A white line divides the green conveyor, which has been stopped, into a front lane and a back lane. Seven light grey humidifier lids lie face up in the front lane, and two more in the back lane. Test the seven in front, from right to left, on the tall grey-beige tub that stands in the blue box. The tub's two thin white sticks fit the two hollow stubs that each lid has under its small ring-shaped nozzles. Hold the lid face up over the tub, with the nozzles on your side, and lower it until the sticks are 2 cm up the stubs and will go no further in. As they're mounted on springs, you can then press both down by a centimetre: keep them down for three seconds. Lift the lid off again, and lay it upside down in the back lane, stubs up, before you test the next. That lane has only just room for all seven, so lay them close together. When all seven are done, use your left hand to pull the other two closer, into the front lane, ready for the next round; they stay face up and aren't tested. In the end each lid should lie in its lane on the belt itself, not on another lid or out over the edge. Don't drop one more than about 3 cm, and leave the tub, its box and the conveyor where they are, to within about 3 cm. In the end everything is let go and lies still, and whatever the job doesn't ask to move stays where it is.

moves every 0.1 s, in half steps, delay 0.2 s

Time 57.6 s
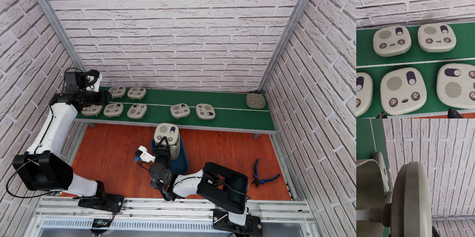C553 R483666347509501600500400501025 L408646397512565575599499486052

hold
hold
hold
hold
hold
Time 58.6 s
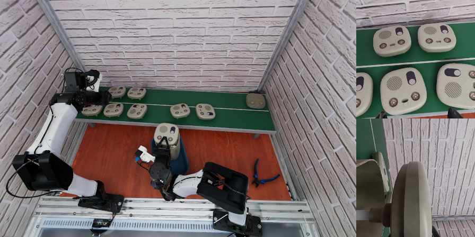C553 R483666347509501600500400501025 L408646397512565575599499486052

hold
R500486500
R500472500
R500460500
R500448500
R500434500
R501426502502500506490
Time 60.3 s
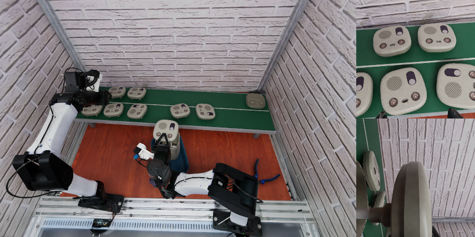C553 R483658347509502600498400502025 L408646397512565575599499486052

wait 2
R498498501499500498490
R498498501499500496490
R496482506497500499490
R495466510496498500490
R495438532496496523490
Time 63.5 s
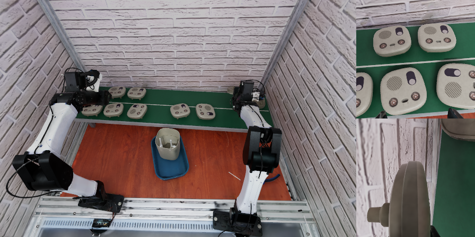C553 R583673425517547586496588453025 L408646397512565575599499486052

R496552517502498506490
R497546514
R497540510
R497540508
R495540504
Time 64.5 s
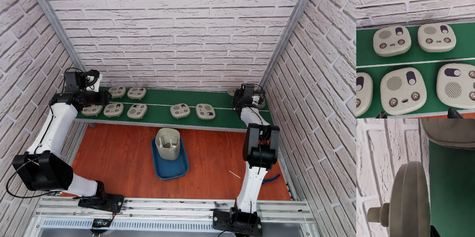C553 R583679428515546588491589455025 L408646397512565575599499486052

R498506501
R501492502
R500492500
R500494500
R500496500
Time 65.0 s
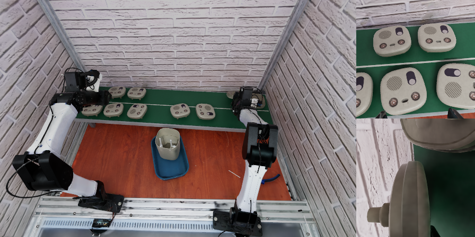C553 R583684428515548587491588453025 L408646397512565575599499486052

R500496500
R500496500
R500496500
R500496500
R500496500
R500496500
R500496500
R500496500
R500496500500500500520
R500496500500500500520
R500496500500500500515
hold
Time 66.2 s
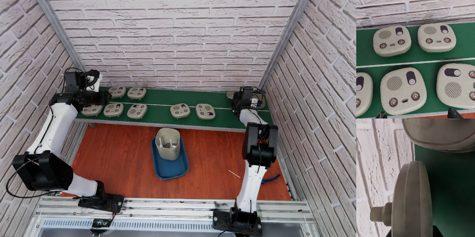C553 R583683428515547587492588453043 L408646397512565575599499486052

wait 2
R500504496496500500500
R500512494492500501500
R500518494490500502500
R500526494488500502500
R499520486490500502500
R496520478492500501500
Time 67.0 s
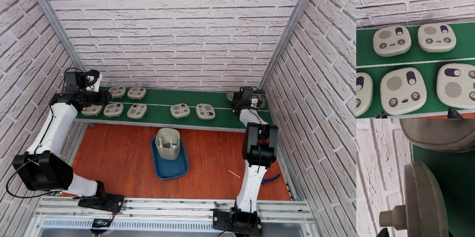C553 R583684428515548586492587452044 L408646397512565575599499486052

R491522461492500501500
R489520444492500501500
R487508439
R487490445500500500500
R489484461
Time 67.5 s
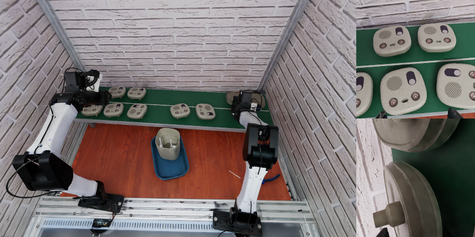C553 R582690421514554583491584447044 L408646397512565575599499486052

R491488471
R491502482
R492518484494500502500
R492522486492500501500
R492520486492500501500
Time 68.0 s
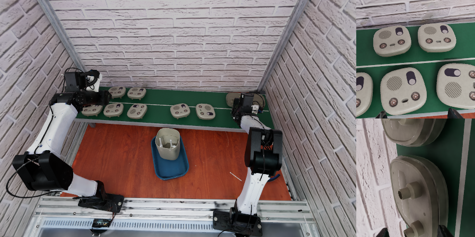C553 R582685417515550585491586450044 L408646397512565575599499486052

R493520488492500501500
R492520486492500501500
R493520488493500503500
R496518489494500502500
R499510492
R500504496
hold
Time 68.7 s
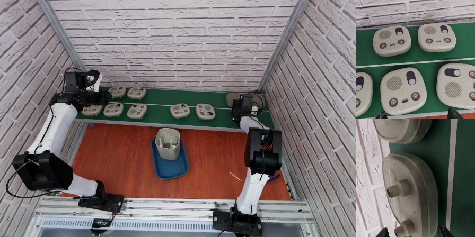C553 R581688416514553584491585448044 L408646397512565575599499486052

hold
hold
hold
hold
hold
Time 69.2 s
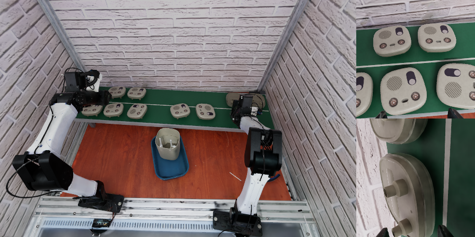C553 R581687415514553584491585448044 L408646397512565575599499486052

R499500496497500499500
R499500492
R495490476490498497500
R491482465484496493500
R473468459475486480505
R458464458468478467505
R429474466458462452511
R408480474453448439509
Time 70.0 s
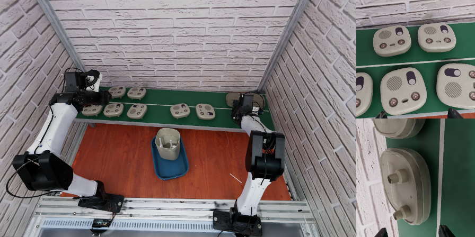C553 R578683410513558580495581442047 L408646397512565575599499486052

R394496466445436431515
R392512454441430424510
R398528443437426421514
R406544436437426420510
R416552432439426421514
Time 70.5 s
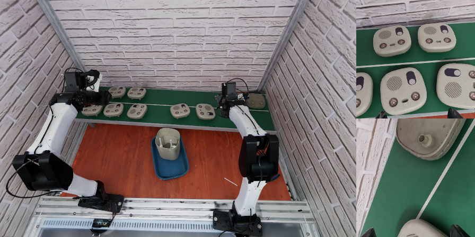C553 R552673405508572568549557434071 L408646397512565575599499486052

R422550432442426424509
R438544445454438436510
R449538458465450449506
R476538473475468463500
R492536486481482473500
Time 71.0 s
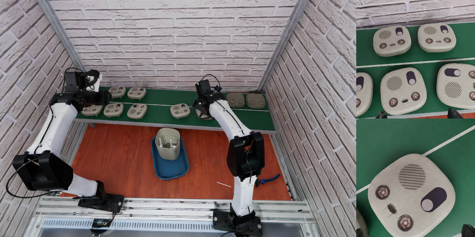C553 R533675396511584554587518454088 L408646397512565575599499486052

R503532497486492482500
R508526503490496487500
R506524504492498490500
R504524505493498492500
R503524507495498491500
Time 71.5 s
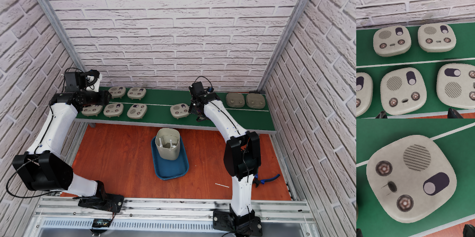C553 R530676392514586549593506463089 L408646397512565575599499486052

R503524507495498491500
R502522506495500493500
R501514502
hold
hold
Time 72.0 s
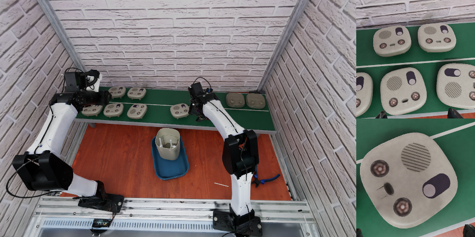C553 R531680393517587547593502463089 L408646397512565575599499486052

R501496502
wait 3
R498502505503500501500
R495502510505500502500
R496522512505500502500
R496540512505500502500
R500560504
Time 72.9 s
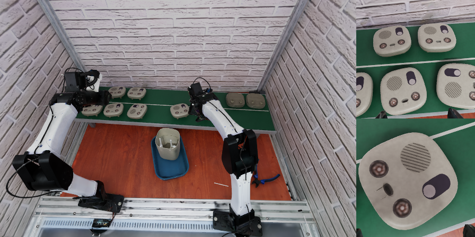C553 R531679394517586548593503463089 L408646397512565575599499486052

R502566499498500501500
R503554503
R504542509501498502500
R505536518500494500500
R506534521498490501500
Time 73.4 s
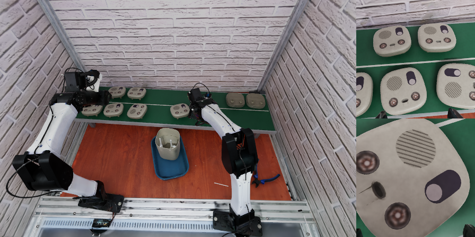C553 R531688393517586548593502464089 L408646397512565575599499486052

R506528528498476501500
R509520533501462502500
R518512530501448504500
R522512524501438504500
R522508517500430504500
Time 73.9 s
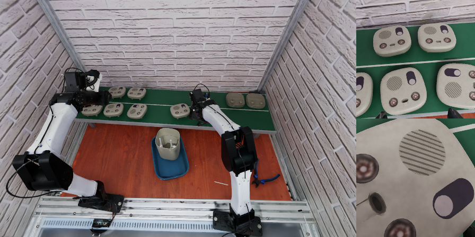C553 R532692397513587548597499475089 L408646397512565575599499486052

R521496515502426506500
R521488515505426507500
R520488514505426507500
R518490514502426506500
R515490518502426506500
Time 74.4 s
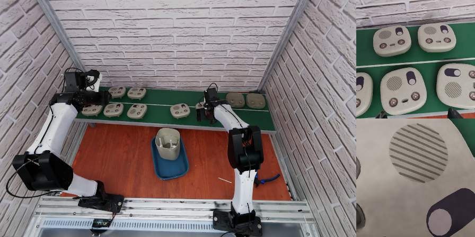C553 R539695400492589546599500517090 L408646397512565575599499486052

R512492525502428506500
R508498525501430508500
R504498526502442510500
R502494527504456509500
R499492513504470509500
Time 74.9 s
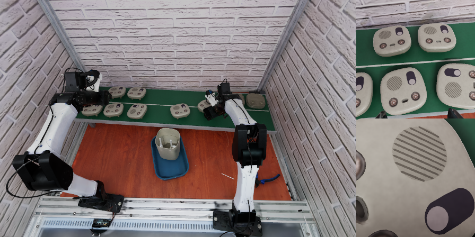C553 R545693405478589541587498549090 L408646397512565575599499486052

R496492501504480509500
R499490487502488510500
R505486479500492511500
R506486476500496511500
R505484474500498511500
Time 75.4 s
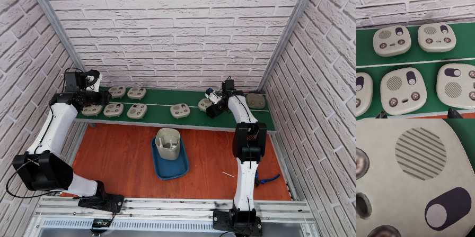C553 R547693408473588539579497561090 L408646397512565575599499486052

R499476481502498512500
R495470487504496511500
R495472491504496511500
R495472493504496511500
R495472493504498509500
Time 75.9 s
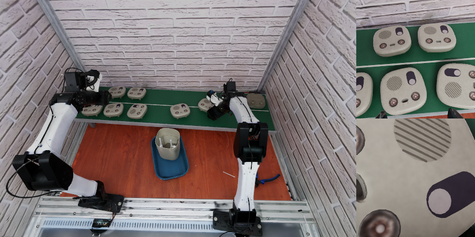C553 R548695406472589537579499562090 L408646397512565575599499486052

R495472493504498509500
R495474493504498509500
R497480493503498507500
R498492494
R497504497
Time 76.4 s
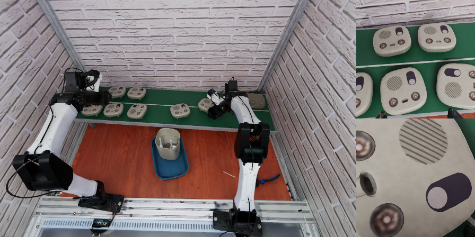C553 R548691406469587539578501562090 L408646397512565575599499486052

R497510499
R499510498
R499510498
R500508500
R501504502
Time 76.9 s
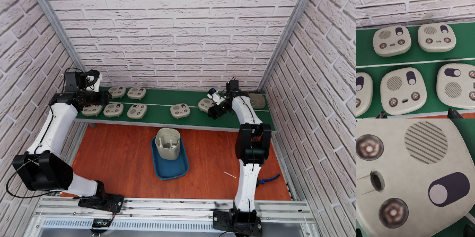C553 R548690405467586538578502563090 L408646397512565575599499486052

R501504502
R499504503
R501504502
R501504502
R501504502
R501504502
R501504502
R501502502
R501504502
R503500497497502499500
R503498490493502498500
R505476490491512499500
R507454491489520498500
R508422514498548501500
R509404533503570503500
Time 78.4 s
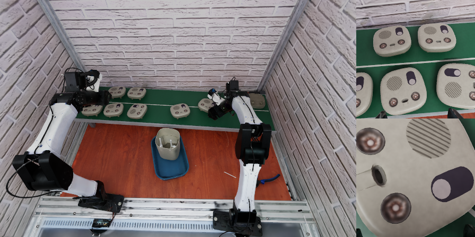C553 R549689404469588537580503560090 L408646397512565575599499486052

R493418542511594511493
R480422547520608518493
R475444540525618527491
R477448535535622534494
R483444528545622543491
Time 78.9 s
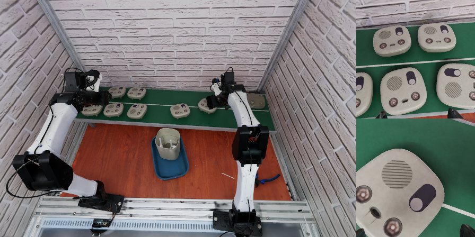C553 R545679411487585551598506517081 L408646397512565575599499486052

R487434527553622548494
R487424522562618555492
R486416518569614561495
R488414507576608567492
R491412499579606570494
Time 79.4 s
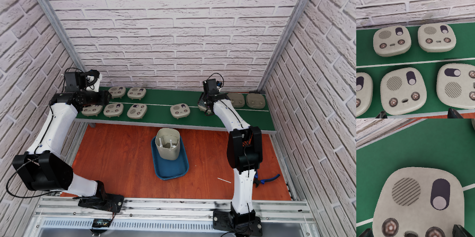C553 R538679411509573568584531456068 L408646397512565575599499486052

R493410492582600578492
R492408486585594581495
R495420476588586584493
R497430469589582586495
R497458465580568578494
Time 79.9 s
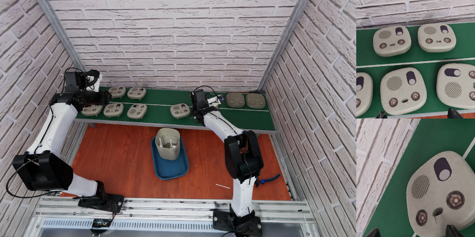C553 R532674407526551582532575443056 L408646397512565575599499486052

R497478465572556569500
R502500471554540550500
R505514479541530533500
R508514493530520521500
R508526499520514512500
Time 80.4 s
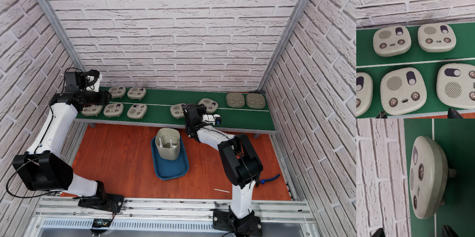C553 R530679399535535587490593466051 L408646397512565575599499486052

R509532501510510505500
R509532501504510500500
R511518500504510500500
R511508500504508500500
R510502498504508499500
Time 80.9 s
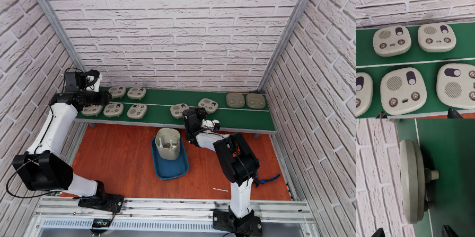C553 R530684399536532587484595471051 L408646397512565575599499486052

R510504498502508499500
R512504498501508497500
R512506498501508497500
R510504498501506497500
R506504498
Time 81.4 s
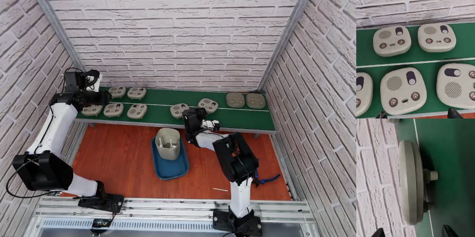C553 R531684400537532587484595473051 L408646397512565575599499486052

R504502499
hold
hold
hold
hold
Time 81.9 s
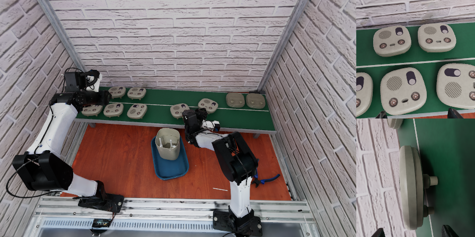C553 R532685399540531587484595474051 L408646397512565575599499486052

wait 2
R500502504
R498502507
R504502520
R506500532500496500500
R509494546
R512486553503496503500
R509482557505494502500
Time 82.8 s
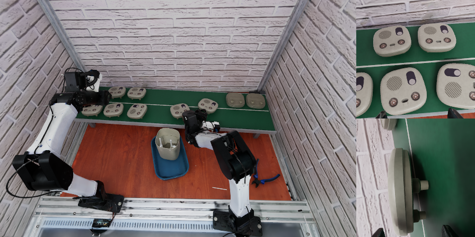C553 R533688401540532586485595472051 L408646397512565575599499486052

R507482555503494503500
R504484550503494501500
R504486543503494501500
R499486530502494499500
R496488523500494500500
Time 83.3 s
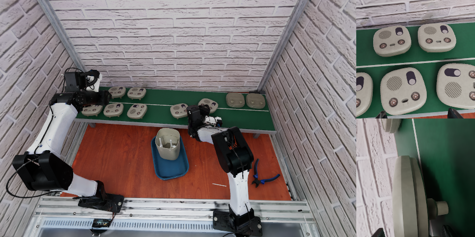C553 R537688410541531586483595474051 L408646397512565575599499486052

R492484518502494499500
R491484516503494501500
R493484516
R493486516
R495484515
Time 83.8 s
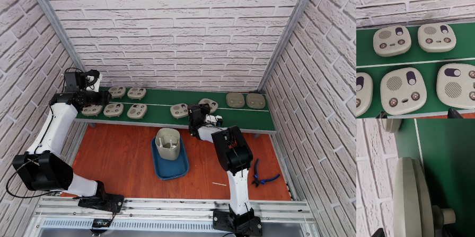C553 R537688411541531586483595473051 L408646397512565575599499486052

R494488511
R496492506
R497496503
hold
hold
